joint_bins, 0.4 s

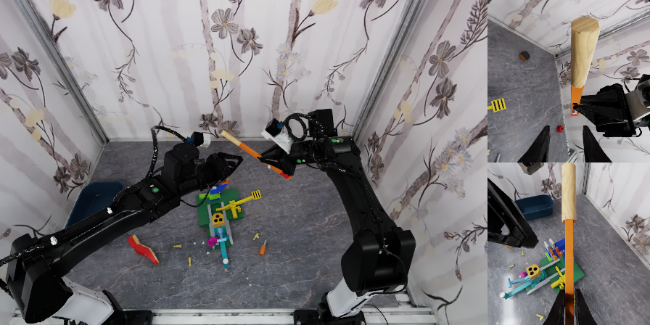R joints 7 92 94 -52 -51 -44, 372 -125 318, 29 82 -49, 94 -34 -1, 8. L joints -43 86 74 -5 6 -64, 343 -40 331, 61 -73 -30, -16 -48 86, 30. Camera -128 -65 903, 64 0 -77, 0 -100 0

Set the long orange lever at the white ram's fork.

128 127 128 128 128 128 0 127 133 131 130 127 127 87
